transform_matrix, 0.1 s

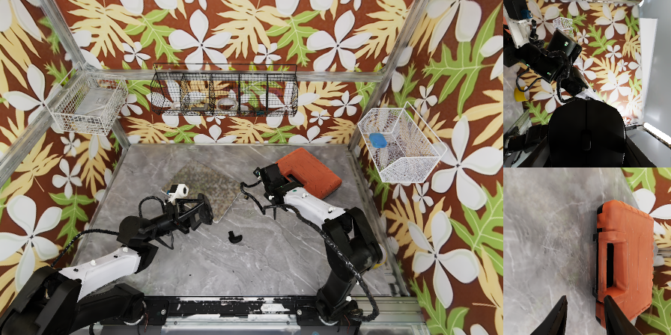R 407 -175 108, 65 -18 -73, 49 -64 59, 36. L 225 76 276, 31 -92 26, -7 25 97, 57. Camera -118 -57 882, 63 -1 -78, 0 -100 1
right matrix: 0.580 0.486 0.654 0.407 0.744 -0.643 -0.182 -0.175 0.332 0.592 -0.734 0.108; gripper: 0.036
left matrix: 0.949 -0.075 0.307 0.225 0.316 0.245 -0.917 0.076 -0.007 0.967 0.256 0.276; gripper: 0.057

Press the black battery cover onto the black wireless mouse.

right matrix: 0.669 0.507 0.544 0.379 0.690 -0.696 -0.200 -0.149 0.277 0.509 -0.815 0.097
left matrix: 0.949 -0.078 0.305 0.229 0.314 0.235 -0.920 0.091 0.000 0.969 0.248 0.276; gripper: 0.030
